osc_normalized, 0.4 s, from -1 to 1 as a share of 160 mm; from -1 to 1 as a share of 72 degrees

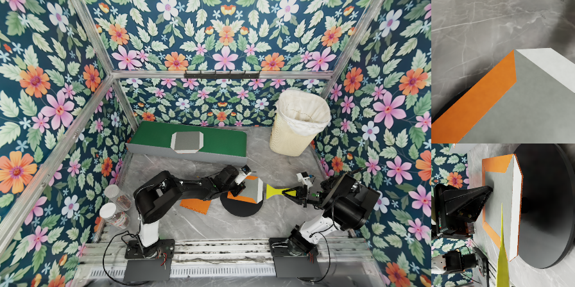R 192 -286 132, 35 87 -36, -4 -37 -93, 7. L 268 -110 89, 40 -69 -60, -86 -50 0, 0. Camera -146 42 898, 64 -2 -77, -2 -100 1

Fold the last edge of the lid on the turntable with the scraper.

[-0.001, -0.004, 0.001, 0.002, 0.000, 0.002, 1.00, 0.000, 0.000, 0.000, 0.000, 0.000, 0.000, 1.00]
